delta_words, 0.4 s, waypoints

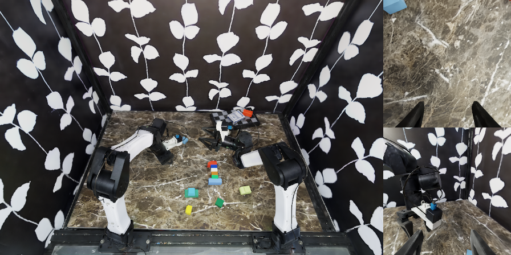R 62 685 527, -95 -16 26, 26 2 97, 59. L -109 817 479, 27 96 10, 55 -7 -83, 60. Camera 898, 1 77 64, 100 -1 0

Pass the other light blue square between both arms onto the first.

R right 0 open 1 L right 66 down 9 away 147 tipaway 5 ccw 24 tipleft 1 open 1
